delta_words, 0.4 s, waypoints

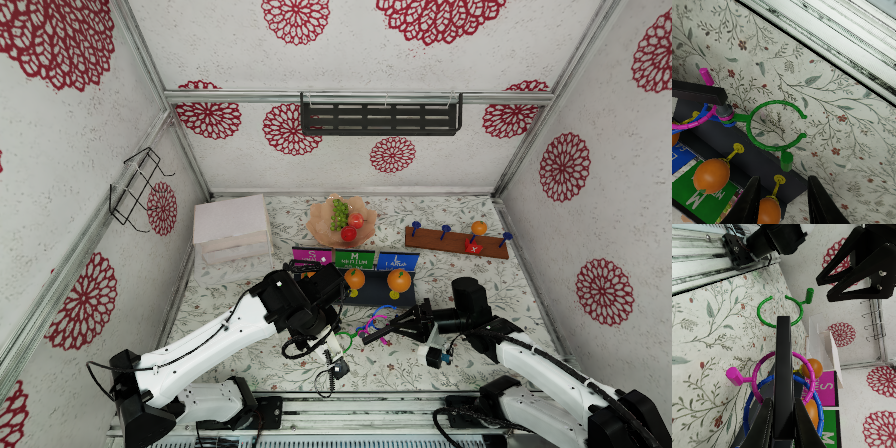R 150 736 277, -96 29 0, -26 -87 41, 14. L -22 692 242, 26 96 8, -82 26 -50, 33. Camera 894, 0 78 63, 100 0 0

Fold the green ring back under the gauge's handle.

R up 1 away 2 cw 1 close 14 L right 2 down 7 tipaway 0 open 1
